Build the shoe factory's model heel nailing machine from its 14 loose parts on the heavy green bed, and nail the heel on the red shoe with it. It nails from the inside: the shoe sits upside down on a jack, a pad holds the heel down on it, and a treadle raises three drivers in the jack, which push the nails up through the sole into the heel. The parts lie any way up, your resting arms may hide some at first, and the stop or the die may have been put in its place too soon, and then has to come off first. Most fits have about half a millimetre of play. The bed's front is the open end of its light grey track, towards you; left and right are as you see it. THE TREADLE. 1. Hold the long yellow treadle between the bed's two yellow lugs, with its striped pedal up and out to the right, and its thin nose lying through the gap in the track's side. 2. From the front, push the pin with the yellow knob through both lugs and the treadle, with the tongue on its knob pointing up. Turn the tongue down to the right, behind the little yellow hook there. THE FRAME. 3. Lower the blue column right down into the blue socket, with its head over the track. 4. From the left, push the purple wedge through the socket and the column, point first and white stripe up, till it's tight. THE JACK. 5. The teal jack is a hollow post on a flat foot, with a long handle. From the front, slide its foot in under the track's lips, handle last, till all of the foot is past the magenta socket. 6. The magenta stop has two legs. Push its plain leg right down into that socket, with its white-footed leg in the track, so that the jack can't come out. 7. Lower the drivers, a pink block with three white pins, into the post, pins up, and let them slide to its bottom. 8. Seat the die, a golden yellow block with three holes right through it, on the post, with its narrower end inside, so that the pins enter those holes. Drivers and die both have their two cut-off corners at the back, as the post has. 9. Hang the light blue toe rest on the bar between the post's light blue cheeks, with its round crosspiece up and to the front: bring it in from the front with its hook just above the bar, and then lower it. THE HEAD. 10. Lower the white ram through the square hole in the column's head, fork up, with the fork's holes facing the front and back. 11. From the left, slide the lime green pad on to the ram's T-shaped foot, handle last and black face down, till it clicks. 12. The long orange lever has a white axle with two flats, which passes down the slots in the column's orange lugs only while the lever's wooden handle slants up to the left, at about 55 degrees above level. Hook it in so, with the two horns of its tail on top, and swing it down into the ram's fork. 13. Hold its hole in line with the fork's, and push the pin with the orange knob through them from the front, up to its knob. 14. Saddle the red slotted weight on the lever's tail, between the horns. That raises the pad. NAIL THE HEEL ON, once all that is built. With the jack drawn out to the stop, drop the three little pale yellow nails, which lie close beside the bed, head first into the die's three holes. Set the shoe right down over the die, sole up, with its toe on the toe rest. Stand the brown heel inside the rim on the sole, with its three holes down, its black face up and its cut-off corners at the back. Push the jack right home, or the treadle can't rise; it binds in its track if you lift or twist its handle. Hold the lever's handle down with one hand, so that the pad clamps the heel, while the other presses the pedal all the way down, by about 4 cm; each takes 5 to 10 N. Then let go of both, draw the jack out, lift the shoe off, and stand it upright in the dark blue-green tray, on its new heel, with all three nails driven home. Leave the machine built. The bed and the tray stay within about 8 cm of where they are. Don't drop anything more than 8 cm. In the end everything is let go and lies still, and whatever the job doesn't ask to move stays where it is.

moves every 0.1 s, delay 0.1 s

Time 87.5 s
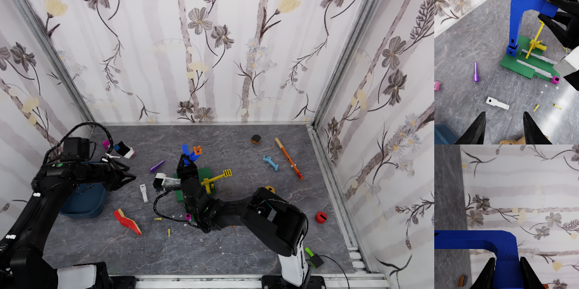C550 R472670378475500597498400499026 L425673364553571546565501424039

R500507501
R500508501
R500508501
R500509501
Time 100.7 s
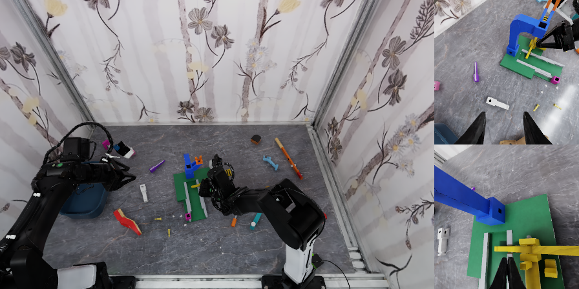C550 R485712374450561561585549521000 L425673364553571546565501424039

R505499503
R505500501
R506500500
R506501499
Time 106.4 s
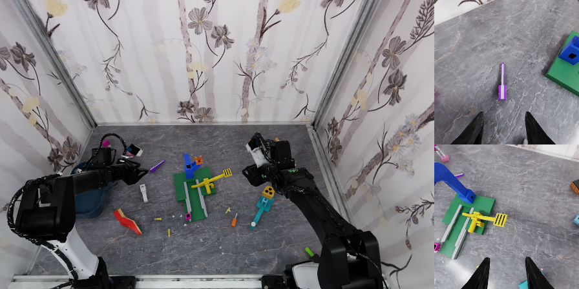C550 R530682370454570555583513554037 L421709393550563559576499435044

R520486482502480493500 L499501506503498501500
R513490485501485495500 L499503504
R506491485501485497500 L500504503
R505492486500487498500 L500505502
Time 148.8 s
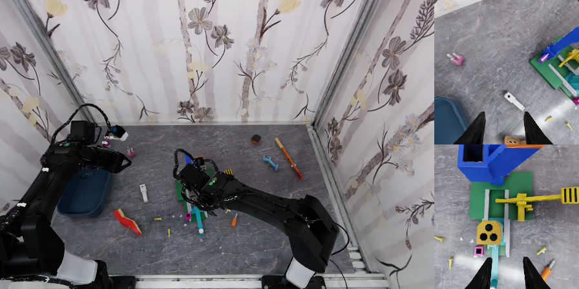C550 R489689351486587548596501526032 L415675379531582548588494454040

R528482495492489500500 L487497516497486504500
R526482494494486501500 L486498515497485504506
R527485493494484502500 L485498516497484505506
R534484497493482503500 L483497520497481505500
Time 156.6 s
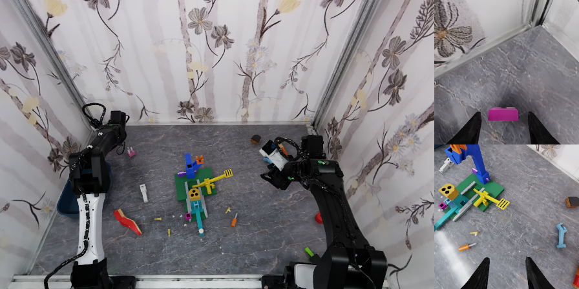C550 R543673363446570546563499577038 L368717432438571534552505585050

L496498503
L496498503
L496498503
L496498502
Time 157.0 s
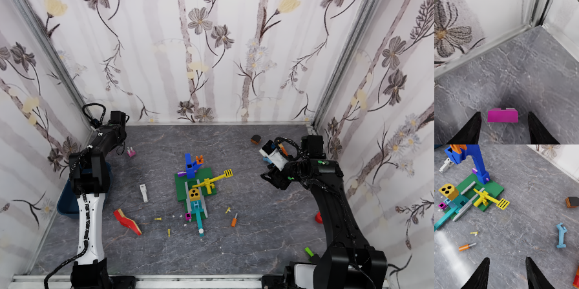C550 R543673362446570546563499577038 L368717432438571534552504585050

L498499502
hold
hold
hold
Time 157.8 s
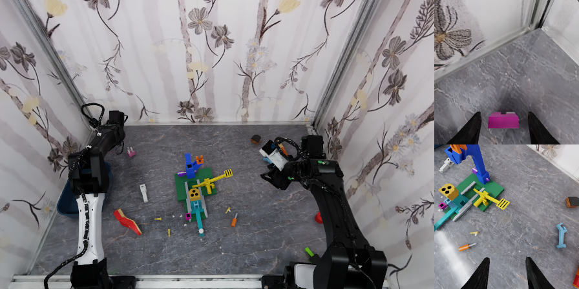C550 R543673362446570546563499577038 L367717433438570535552504585042

L501500500500500500467
L500499500500500500472
L500499500500500500472
L500499500500500500472
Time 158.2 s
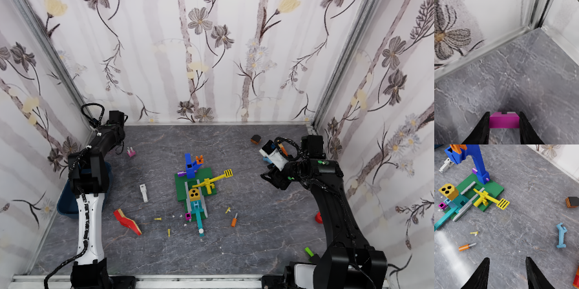C550 R543673362446570546563499577038 L367717433439571535553503585029

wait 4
L500491499
L500481499
L503466495
L507455491
L521447480498502499490
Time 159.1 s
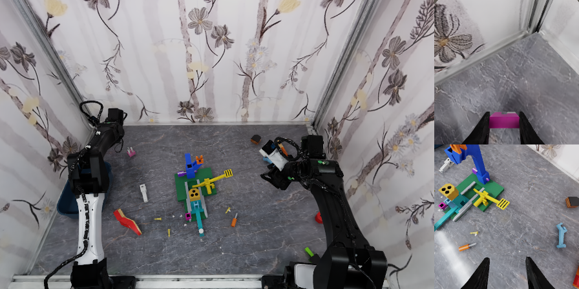C550 R543673362446570546563499577038 L367714433439571535552504585029

L533435474498503499490
L540434472500504499490
L544446471500505500490
L541465468498504500490
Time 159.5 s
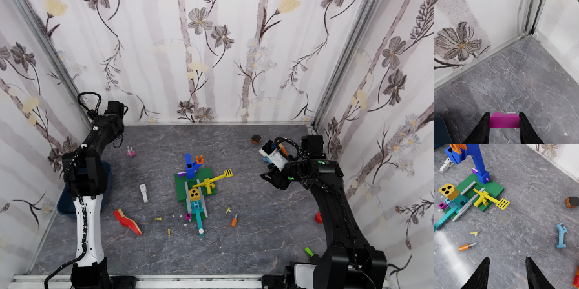C550 R543673362446570546563499577038 L375698427440572536556505583029

L524483475497502500490
L521484475498501500490
L524481472499502500490
L531475467499503500490
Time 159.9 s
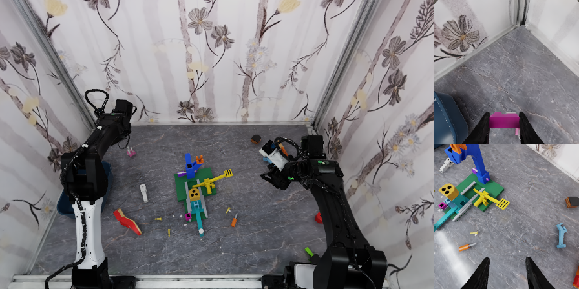C550 R543673362446570546563499577038 L385695421443574536560508580029

L525473476
L527473476502502501490
L526480471501502501490
L529484463499503502490
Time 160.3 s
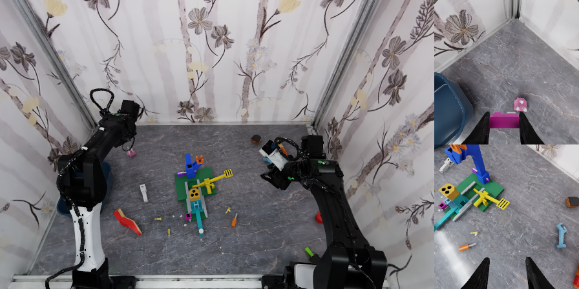C550 R543673362446570546563499577038 L394690415446575538564507577029

L520483472
L521481472501502502490
L521483470501502502490
L524486461500502503490
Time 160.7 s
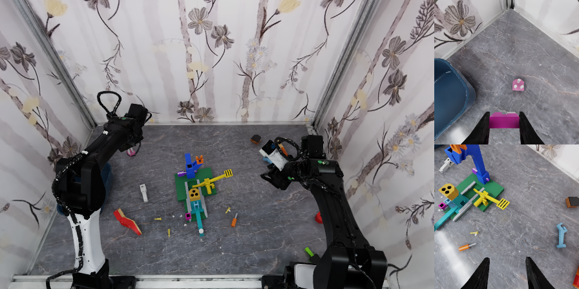C550 R543673363446570546563499577038 L403688408448576540568508573029

L518486470501501503490
L518486470501502503490
L517488467501502503490
L521490459500503503490
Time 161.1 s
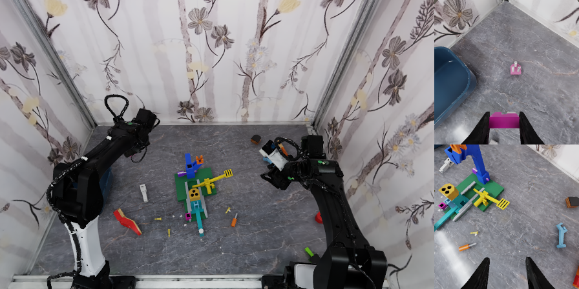C550 R543673363446570546563499577038 L411686400451576542572509569029

L515489468501502503490
L516489469502503503490
L514493466502503503490
L518496459501504504490
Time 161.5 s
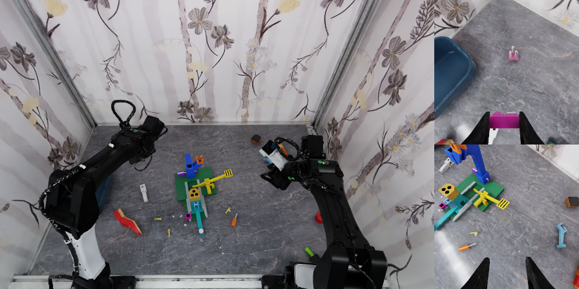C550 R543673363446570546563499577038 L419685392453577544576509565029

L514493469502503503490
L514493470503503503490
L512496466502503503490
L514499459502504504490
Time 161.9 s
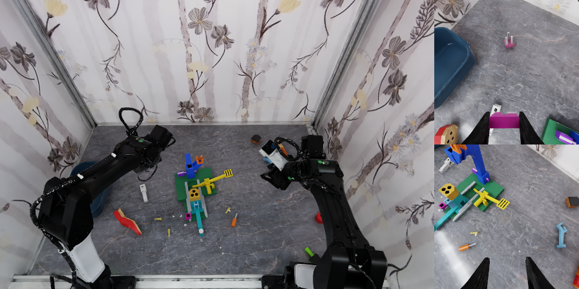C550 R543673363446570546563499577038 L426685383456577547580510559029

L511497469502503503490
L510498469503503503490
L510500466503504503490
L513503459502506504490
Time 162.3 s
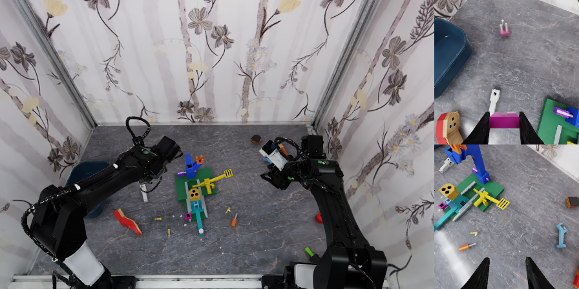C550 R543673363446570546563499577038 L433686374459576550584510554029

L510499470503504503490
L509500472504504503490
L509503469504505503490
L513506462504507503490
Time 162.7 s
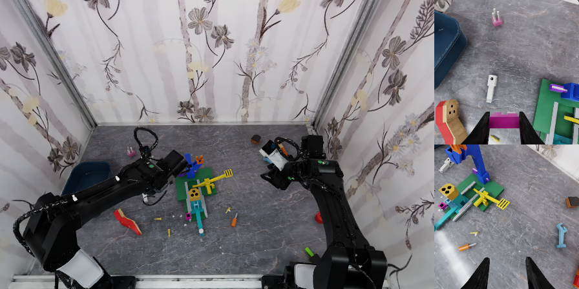C550 R543673363446570546563499577038 L440687365464576554588509547029

L510502472504505502490
L511501477505504501490
L514504477505505501490
L520507471506507502490
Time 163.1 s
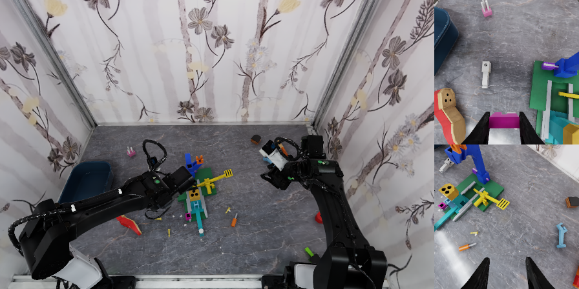C550 R543673363446570546563499577038 L447689356469575558592508538029

L513504477505505501490
L514504483506504500490
L517505486506504500490
L524509483506506500490
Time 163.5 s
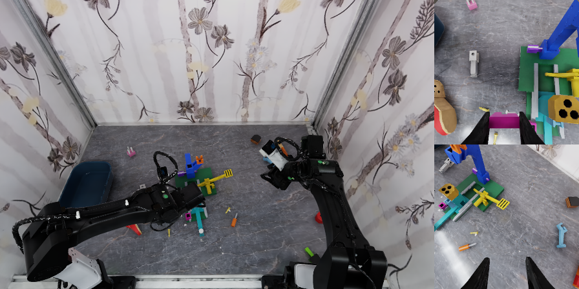C550 R543673363446570546563499577038 L456691349476575562595506530029

L530516485505506501490
L528519491505504501490
L525517496505502501490
L519514500506500499490
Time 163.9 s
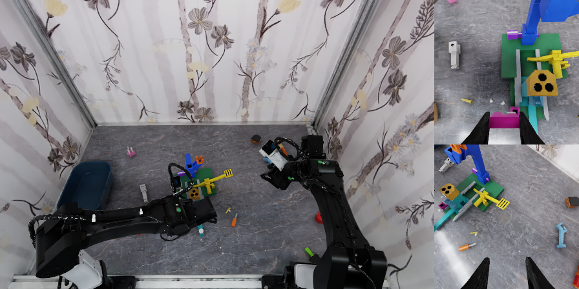C550 R543673363446570546563499577038 L467697344482574565598504522029

L514512503506499499490
L507512504505499499490
L504511504505499500490
L501507502505499501490
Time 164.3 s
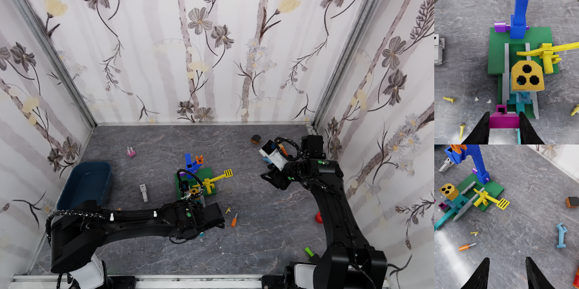C550 R543673363446570546563499577038 L473702344485573566598501521029

L497508501504499502490
L494509499503499503490
L492511499503499504490
L490513499503499504490
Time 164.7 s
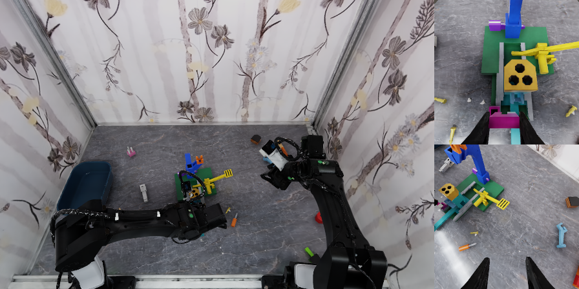C550 R543673363446570546563499577038 L475703345487573567598498521029

L489515498502499505490
L489512498502499505490
L490509498503499505490
L489506498503499505490
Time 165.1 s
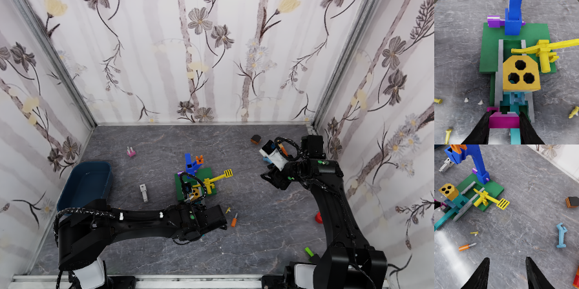C550 R543673363446570546563499577038 L476706345487573567598498521029

L488506498503499505490
L488505498502499505490
L488505497502499505490
L490503498502500504490
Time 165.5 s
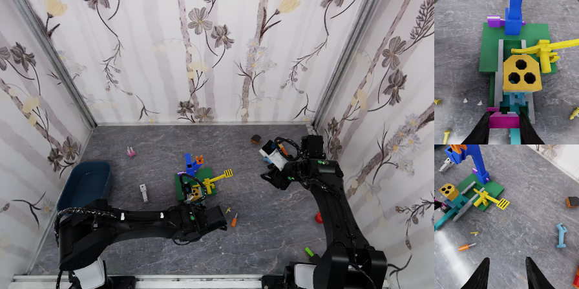C550 R543673363446570546563499577038 L475707345486572568598498521029

L493502499501500503490
L496500500
hold
hold
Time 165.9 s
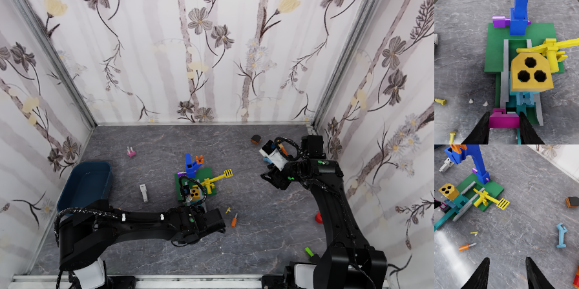C550 R543673363446570546563499577038 L473708345484571569598501522029

hold
L500501499
L501504499
L501505499
L501505499
L501506499
L501506499
L501506499
L501505499
L501505499
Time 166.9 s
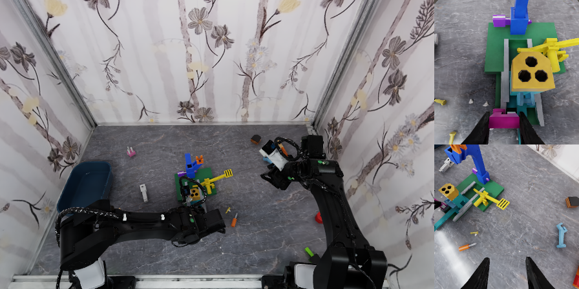C550 R543673363446570546563499577038 L473708345484571569598501522029

L501505499
L501505499
L501505499
L501503499
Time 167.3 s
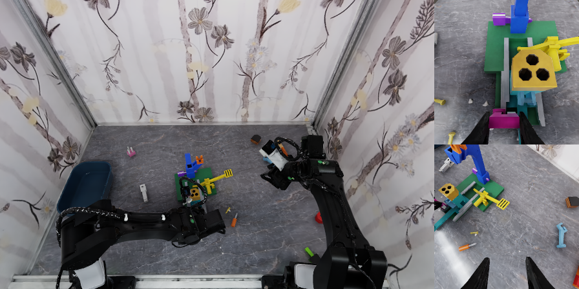C550 R543673363446570546563499577038 L473709345484571569598502521029

L501502500
L500502500
L500502500
L500503500
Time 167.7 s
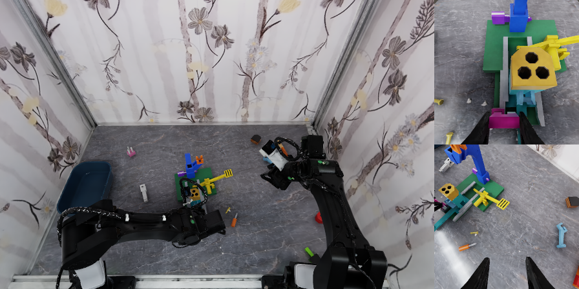C550 R543673363446570546563499577038 L473710345484571569598501521029

L500502500
L500503500
L499503500
L499502500
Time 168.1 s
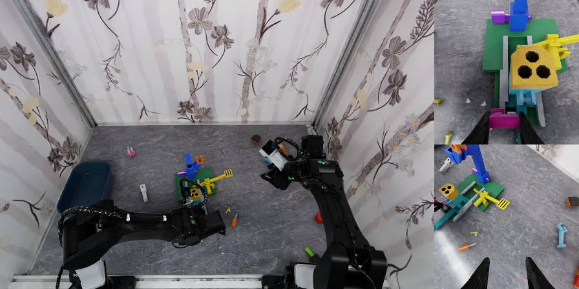C550 R543673363446570546563499577038 L473711345484571569598501521029

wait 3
L500502499
L499504499498500501490
L499506498
L499507498
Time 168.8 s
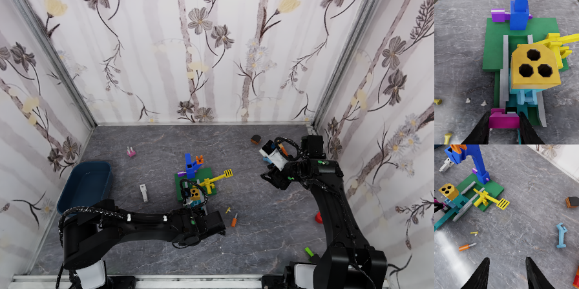C550 R543673363446570546563499577038 L473711344484571569598501521029

L499509498
L499509498
L498510497497500501490
L498511497
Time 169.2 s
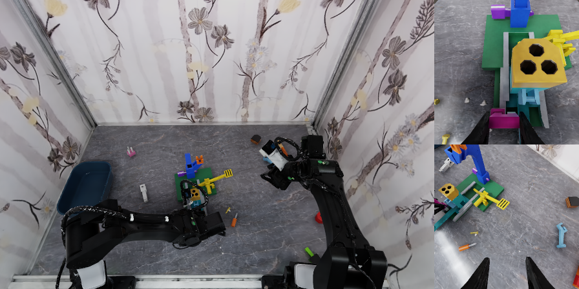C550 R543673363446570546563499577038 L473713344484571569598502521029

L498510497
L498511497
L498512497497500500490
L498511497497500501490
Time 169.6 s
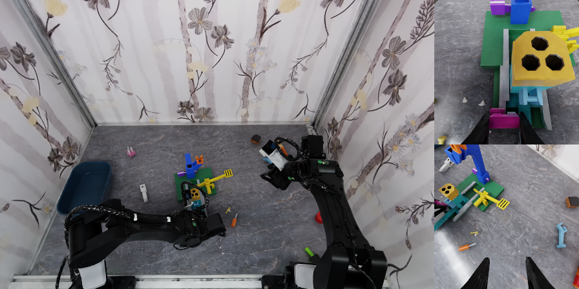C550 R543673363446570546563499577038 L473715344484571569598502522029

L498509497497500501490
L498508497497500501490
L498508497497500501490
L498508497497500501490
L498508497496500501490
L498508496496500501490
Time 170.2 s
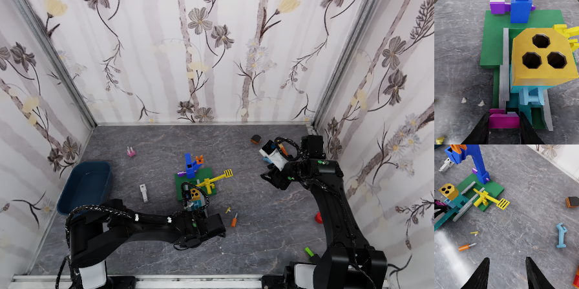C550 R543673363446570546563499577038 L473716344483570569598502521029

L500500500500500500490
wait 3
L500499501
L501497502501500499490
L502497501501500499515
L502497501501500499515
L501497501501500499514
L501497501
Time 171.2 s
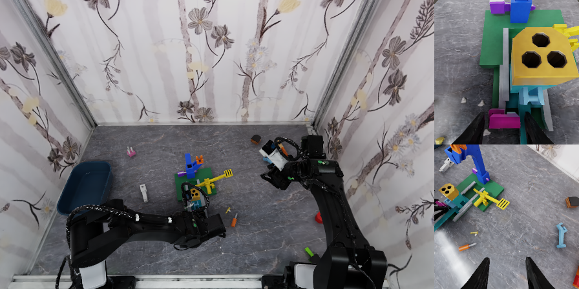C550 R543673363446570546563499577038 L473716344483570569598502521043

L501496501
L501496501
L501488496500500500500
L501480490
L500467484
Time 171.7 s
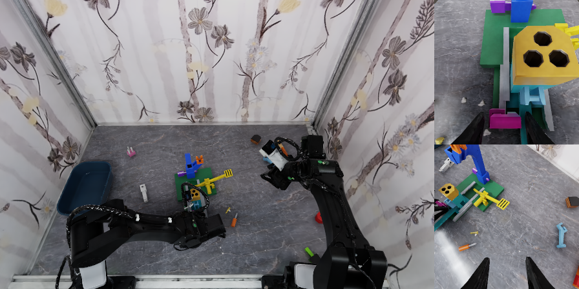C550 R543673363446570546563499577038 L473716344483570569598503522043

L500453482500499499500
L500454486
R491503500496503498500 L488456493500496499500
R481506499492506496500 L476460498499495501500
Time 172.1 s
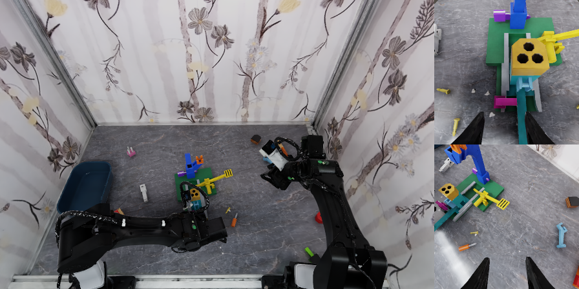C550 R543673362446571546563499577038 L474706339484571569598501522043

R475508499489508495500 L470459500499494501500
R475508501488512494509 L469459509499493500500
R476507503489516492509 L467462516499491500500
R475505502490517491505 L466467520498491500500
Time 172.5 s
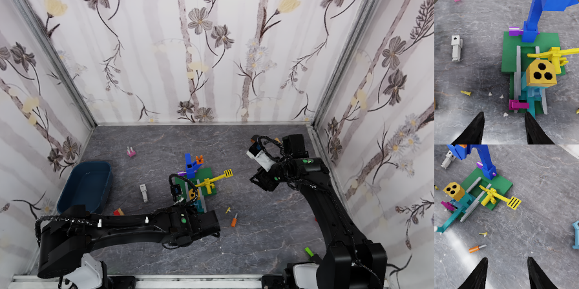C550 R533676360450578538565504576044 L466696340480571568596501528043

R473504501493520491507 L468472523498492500500
R473502500495523491507 L470475526497493500500
R473502500497524491500 L473477528497493499500
R471498501501525493507 L476479530497494499500
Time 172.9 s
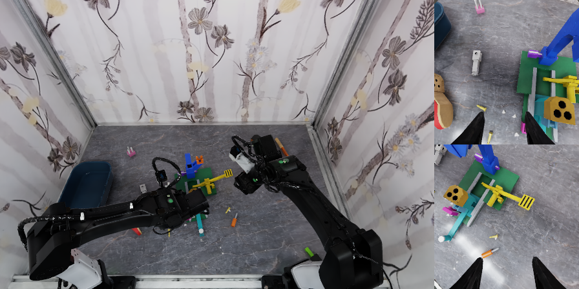C550 R520679357462585536573504568053 L455689349471571564592502540043

R470496501504526495507 L478481530498495498500
R468495500507526496500 L479482532498495498500
R480491507508522498500 L488486522499498498500
R479489508510521501500 L490488525499498498500
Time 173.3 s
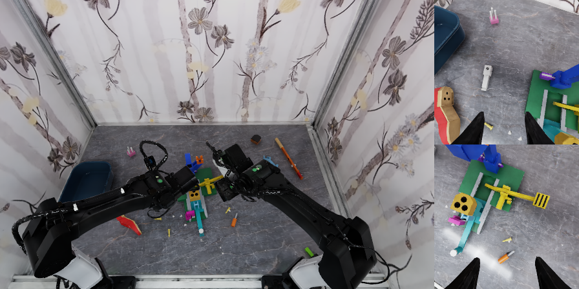C550 R508681352475588539582499557059 L446686359464571560587503549043

R476488506513521503500 L489492528499498498500
R465488500515521504500 L484492535499496498500
R472488502513516504500 L489493528500498498500
R473489505514518507500 L490493528500499498500
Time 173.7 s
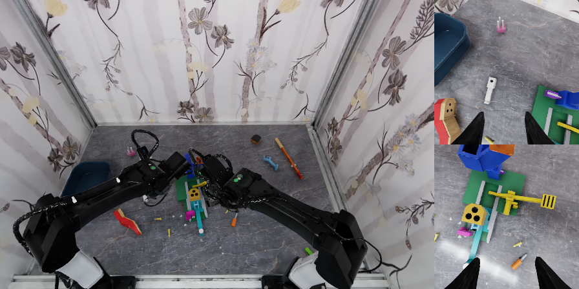C550 R498682349481586548589494546059 L439684367460572557584503555043

R472489506515518509500 L489494531501499497500
R464491501517518510500 L485494538501497497500
R465499503515515510500 L480496542502496497500
R472504510514515510500 L481497542502497498500
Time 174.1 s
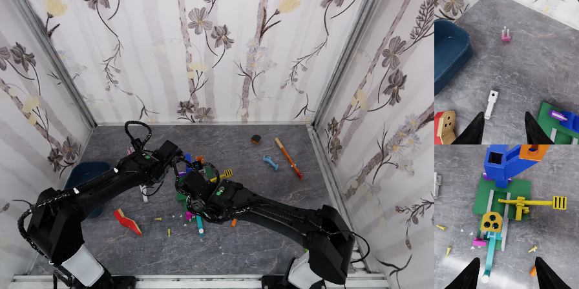C550 R488684346483580557593494536059 L433684375457572554580504559043

R477507515513514510500 L482497541502498498500
R486511518511511507500 L482498542502499498500
R491515518509508505500 L482498543503499497500
R495514519507506504500 L481500542503499498500
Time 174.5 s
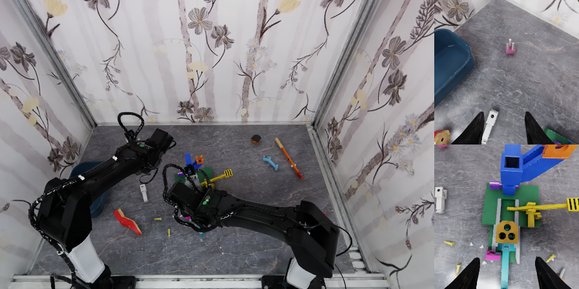C550 R481689348484575564596498528059 L424686386453572551576504565043

R497506516507505503500 L480502542504499498500
R499500513506504502500 L480504542504500498500
R501495510506504502500 L480504542504500498500
R503496509505504501500 L481506543505500498500
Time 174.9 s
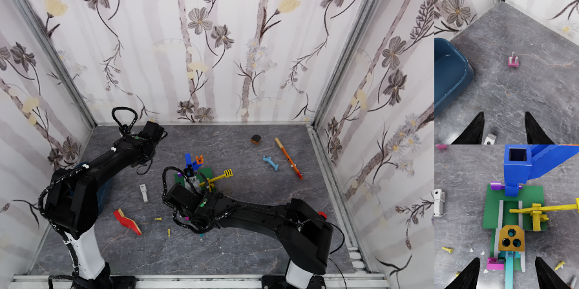C550 R479693349482574565596500527059 L415690396450571549573505568043

R504496508505504500500 L481508543505501498500
R505497508505504500500 L483509540505501498500
R504498507504504500500 L486510537505502498500
R503498505503503500500 L490509534505502498500
